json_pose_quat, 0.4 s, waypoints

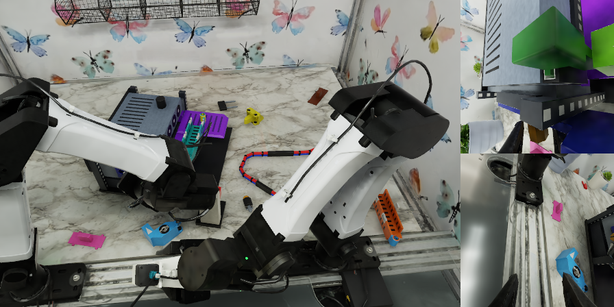R -24 34 91, 34 77 -54, 88 -6 47, 50. L 182 102 103, 68 46 -57, -17 -65 -74, 32. Camera -307 -70 685, 69 -6 -72, -10 -100 -1
{"right": {"position": [-0.024, 0.034, 0.091], "rotation": [0.131, -0.563, -0.673, -0.462], "gripper": 0.050}, "left": {"position": [0.182, 0.102, 0.103], "rotation": [0.350, -0.857, 0.225, -0.305], "gripper": 0.032}}

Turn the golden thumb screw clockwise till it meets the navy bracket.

{"left": {"position": [0.182, 0.104, 0.103], "rotation": [0.324, -0.866, 0.224, -0.308]}}
